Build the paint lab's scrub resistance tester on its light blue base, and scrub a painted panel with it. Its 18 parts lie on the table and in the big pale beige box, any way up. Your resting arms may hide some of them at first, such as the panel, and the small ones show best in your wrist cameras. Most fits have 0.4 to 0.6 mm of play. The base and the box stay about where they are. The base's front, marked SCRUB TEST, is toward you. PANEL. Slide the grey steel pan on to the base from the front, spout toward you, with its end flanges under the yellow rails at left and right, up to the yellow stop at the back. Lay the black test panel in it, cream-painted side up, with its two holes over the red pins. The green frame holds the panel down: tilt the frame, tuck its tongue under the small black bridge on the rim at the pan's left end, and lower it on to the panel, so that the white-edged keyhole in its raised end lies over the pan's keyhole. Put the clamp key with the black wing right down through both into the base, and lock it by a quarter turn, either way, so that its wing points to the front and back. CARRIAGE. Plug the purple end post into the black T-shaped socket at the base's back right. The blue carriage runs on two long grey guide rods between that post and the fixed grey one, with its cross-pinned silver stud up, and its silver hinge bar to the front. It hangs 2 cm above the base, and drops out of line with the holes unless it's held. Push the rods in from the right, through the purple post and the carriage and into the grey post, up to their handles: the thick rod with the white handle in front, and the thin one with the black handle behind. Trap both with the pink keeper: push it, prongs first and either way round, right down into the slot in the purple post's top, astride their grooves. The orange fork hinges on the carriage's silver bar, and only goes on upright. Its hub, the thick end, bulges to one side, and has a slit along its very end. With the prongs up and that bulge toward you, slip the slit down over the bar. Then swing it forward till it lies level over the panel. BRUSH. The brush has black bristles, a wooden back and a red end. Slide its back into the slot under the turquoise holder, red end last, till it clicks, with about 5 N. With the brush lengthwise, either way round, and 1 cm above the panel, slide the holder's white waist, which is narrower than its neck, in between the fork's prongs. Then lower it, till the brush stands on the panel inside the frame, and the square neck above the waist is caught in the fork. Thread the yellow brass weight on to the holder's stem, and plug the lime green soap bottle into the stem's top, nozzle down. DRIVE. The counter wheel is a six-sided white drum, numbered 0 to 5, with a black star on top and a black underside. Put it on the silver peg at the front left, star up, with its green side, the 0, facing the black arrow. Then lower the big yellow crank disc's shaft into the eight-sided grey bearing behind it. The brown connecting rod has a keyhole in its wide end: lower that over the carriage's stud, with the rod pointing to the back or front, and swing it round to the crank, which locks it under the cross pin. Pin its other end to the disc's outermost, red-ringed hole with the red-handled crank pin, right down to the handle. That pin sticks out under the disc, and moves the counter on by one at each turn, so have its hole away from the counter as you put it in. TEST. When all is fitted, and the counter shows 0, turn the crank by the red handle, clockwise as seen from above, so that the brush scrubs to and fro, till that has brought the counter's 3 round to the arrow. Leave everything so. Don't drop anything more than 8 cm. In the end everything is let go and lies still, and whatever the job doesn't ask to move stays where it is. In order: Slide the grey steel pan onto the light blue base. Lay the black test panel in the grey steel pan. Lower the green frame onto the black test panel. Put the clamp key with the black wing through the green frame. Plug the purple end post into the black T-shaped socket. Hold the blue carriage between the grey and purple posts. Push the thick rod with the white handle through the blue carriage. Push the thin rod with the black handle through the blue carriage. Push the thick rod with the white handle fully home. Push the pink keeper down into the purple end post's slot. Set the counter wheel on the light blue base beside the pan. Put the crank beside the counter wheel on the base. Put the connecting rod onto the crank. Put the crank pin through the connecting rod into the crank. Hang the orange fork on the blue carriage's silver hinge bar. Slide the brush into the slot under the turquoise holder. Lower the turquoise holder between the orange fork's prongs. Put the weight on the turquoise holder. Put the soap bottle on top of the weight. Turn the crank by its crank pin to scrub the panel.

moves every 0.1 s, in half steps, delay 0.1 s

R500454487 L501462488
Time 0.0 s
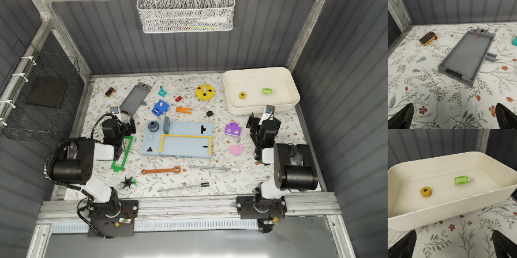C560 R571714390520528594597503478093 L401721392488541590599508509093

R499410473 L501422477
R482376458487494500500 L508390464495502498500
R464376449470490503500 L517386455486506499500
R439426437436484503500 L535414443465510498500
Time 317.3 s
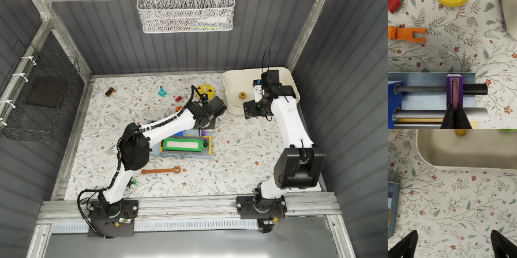C560 R557695381496592538599499513090 L500713383506586551600499491003

L500500500
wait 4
L500500500500500500528
L500500500500500500528
L500500500500500500520
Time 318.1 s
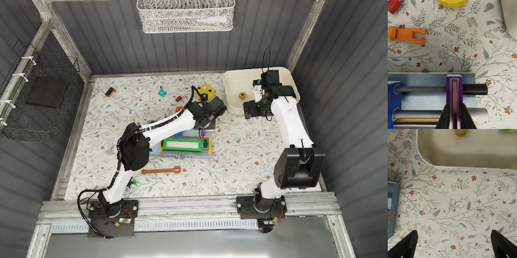C560 R557695381496592538599499513090 L500714383505586551600499491020

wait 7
L499486498
L499474494
L493438479500502500500
L491404466497506499500
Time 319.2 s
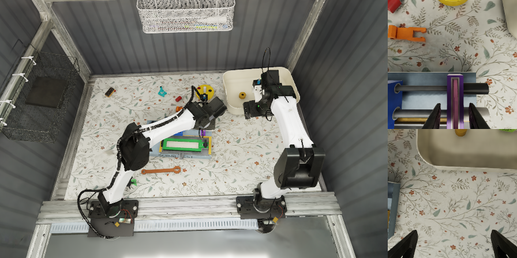C560 R557696381496592538599499513090 L499713382505586550600500491030

L468408453493508499500
L447422440487512500500
L427450430480516506500
L441480445482514509500
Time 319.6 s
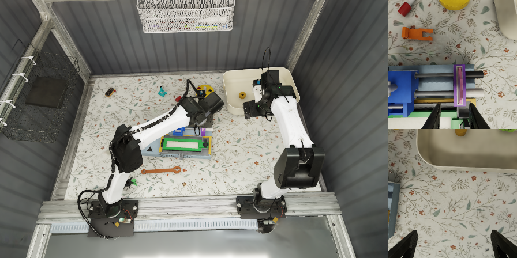C560 R557696381496592538599499513090 L494701376508588547599498487030

L444498446481516510512
L439506444478518510512
L439502449480516509507
L436486448480516506509
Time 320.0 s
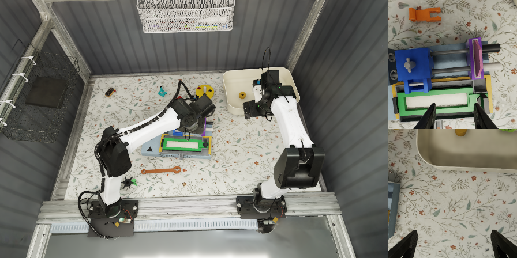C560 R557696381496592538599499513090 L486703369506592538598502481042

L435484446482516505509
L437490450482516505505
L431496446479516507507
L430498445479516507507
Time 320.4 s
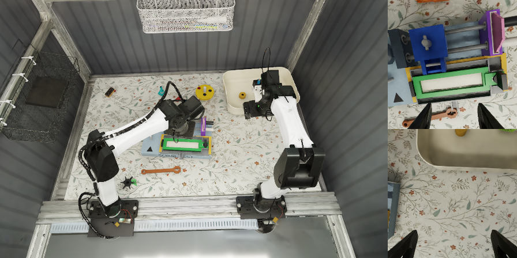C560 R557696381496592538599499513090 L477701362506595530597502475052

L432500445480516509500
L428500441480518509507
L427500439479518507507
L429504443480516509500
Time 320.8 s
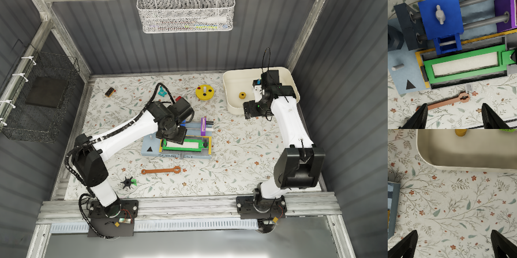C560 R557696381496592538599499513090 L466702354504598520595502468063

L428504441478516510507
L427506439477518508507
L430508442479518507500
L427508439477520508508
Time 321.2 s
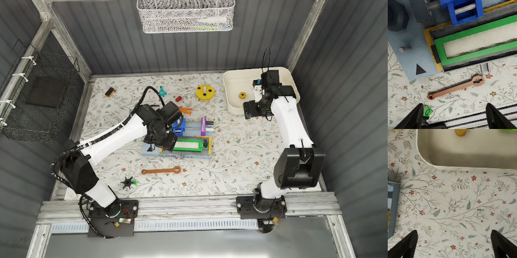C560 R557696381496592538599499513090 L457703348502599512593502463070

L428510437477522508508
L431512439478522510500
L428514437476522510500
L426514438475522509500
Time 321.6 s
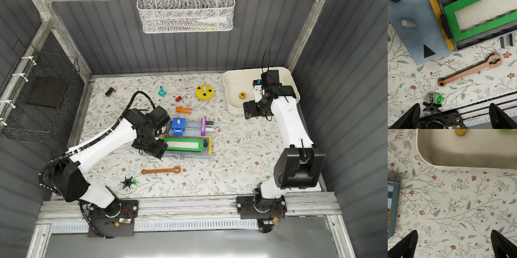C560 R557696381496592538599499513090 L445705341499600503589502455078

L420518434475522509500
L433512443479518507500
L435514442479516507500
L436518444479514507500
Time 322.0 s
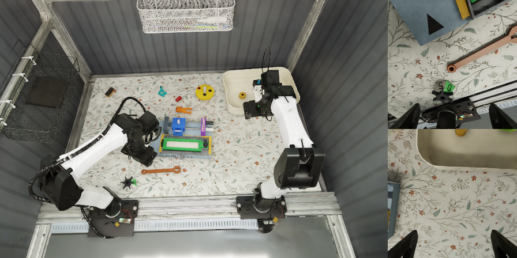C560 R557696381496592538599499513090 L436708335496600496586501449078

L432522441477512508500
L439518444479510507500
L451512451482508505500
L459510456485506506500
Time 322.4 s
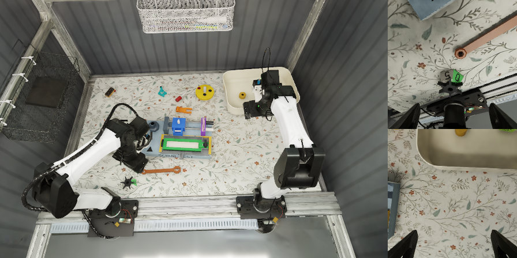C560 R557696381496592538599499513090 L427711329493599489585500447078

L466508462485506506500
L470508464485504506500
L471506468487504505500
L474504468487504505500
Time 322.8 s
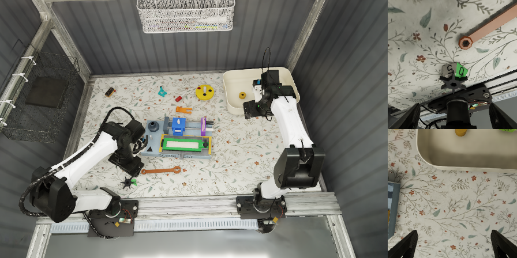C560 R557696381496592538599499513090 L423714326491599485584499446078

L477502469488502504500
L477502469488502504500
L476504468488500504500
L480500472488500504500
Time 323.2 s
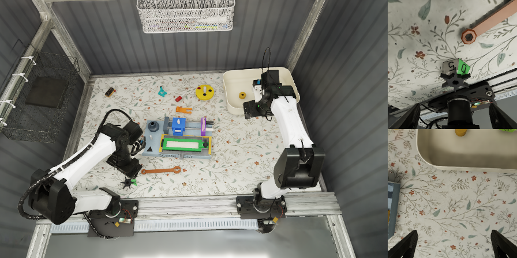C560 R557696381496592538599499513090 L421715324491598483584498446078

L485498476488502504500
L489498479490502503500
L489498479490502503500
L489498479490502503500
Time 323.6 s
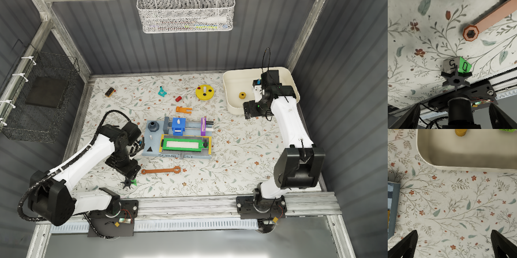C560 R557696381496592538599499513090 L420715323491598483584498446078

L489496479490502503500
L490496481491500505500
L492498486495500503500
L496498493
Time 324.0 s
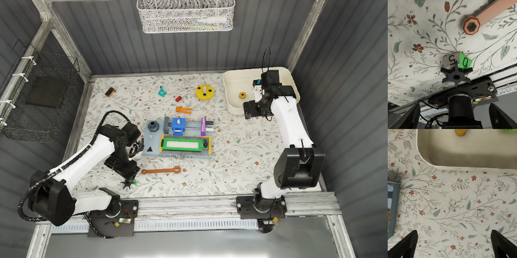C560 R557696381496592538599499513090 L418715321490597479584497446078

L500500496
hold
hold
hold
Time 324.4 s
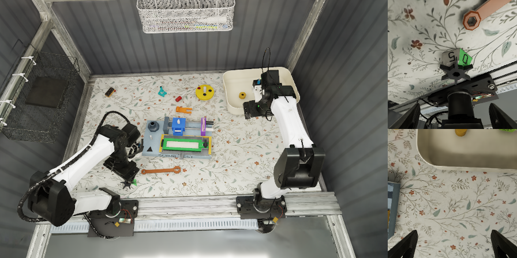C560 R557696381496592538599499513090 L418715321489597479584497446078

L501522497
L501544493
L502558495500500500500
L505556504
L510546515507498496500
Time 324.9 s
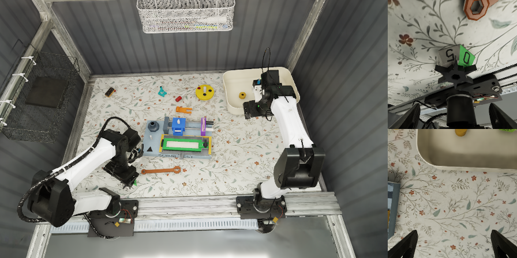C560 R557696381496592538599499513090 L416721317487596475584497446078

L510540515507498496500
L510536515507498496500
L508532514507498496500
L508528514505498497500
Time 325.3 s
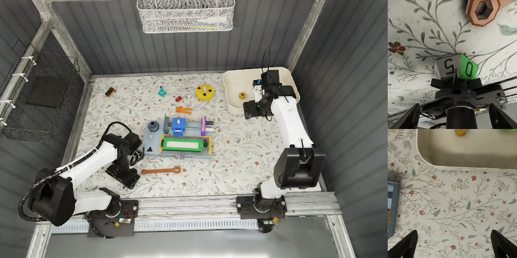C560 R557696381496592538599499513090 L416726317488596476584497446078

L508526514505498497500
L508522511
L507522510
L507522510
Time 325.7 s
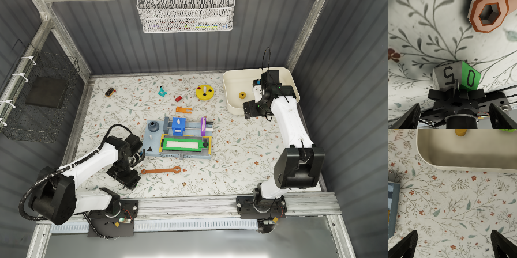C560 R557696381496592538599499513090 L416730317488597477584497446078

L506518511
L506512511
L508506511
L507506510504500498496
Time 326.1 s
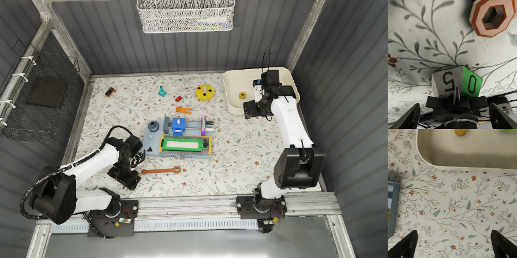C560 R557696381496592538599499513090 L417731317488597477584497446078

L506506508
L505506509
L504504507
L502504504
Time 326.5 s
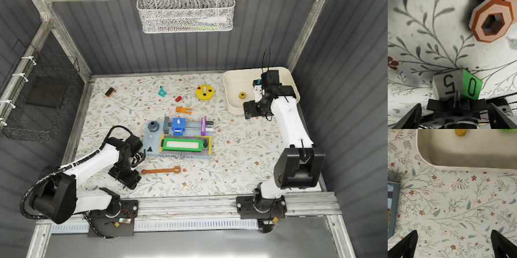C560 R557696381496592538599499513090 L417731318489597478584497446074

L503502501
L502500499500498500460
L500500500500498500460
L500500500500500500460
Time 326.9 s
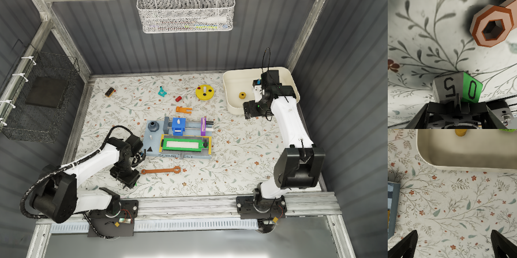C560 R557696381496592538599499513090 L417732318490597478584497446051

L500500500500500500460
L500500500500500500460
L498500501500500500460
hold
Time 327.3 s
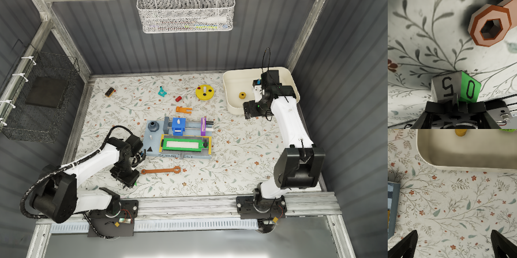C560 R557696381496592538599499513090 L417732318490597478584497446047

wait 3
L501488502
L501476502
L505448518501520497490
L511420533502538495490
L518414554502568492490
L519424560502588492490
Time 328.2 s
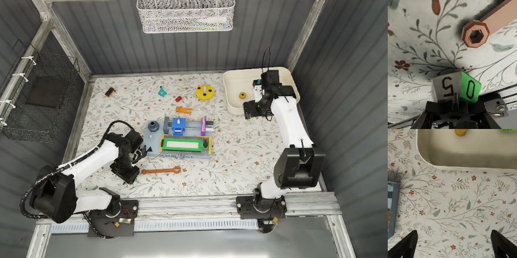C560 R557696381496592538599499513090 L420725322491598481580496440047

L515440562500604496490
L515446567500610496490
L519450574503610496490
L524452578504606498490
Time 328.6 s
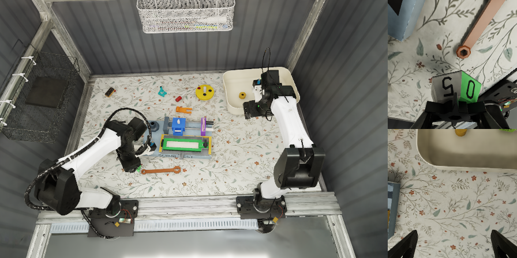C560 R557696381496592538599499513090 L424716333489599489545495411047

L524456580505604502490
L527460581506602503490
L528464582507600505490
L531468588509600504490
